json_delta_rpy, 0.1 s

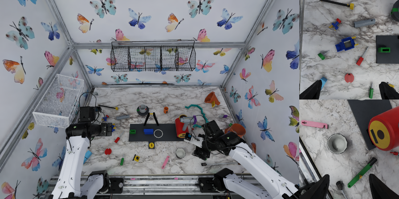R 162 -193 114, 20 31 -93, 91 -42 6, 72. L 242 319 190, 48 -2 -88, 0 -100 2, 92. Camera -114 60 881, 63 0 -77, -1 -100 0

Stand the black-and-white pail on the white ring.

{"right": {"position": {"x": -1.1, "y": 5.5, "z": -3.5}, "rotation": {"roll": -0.5, "pitch": 0.6, "yaw": 2.1}, "grip": 0.77}}
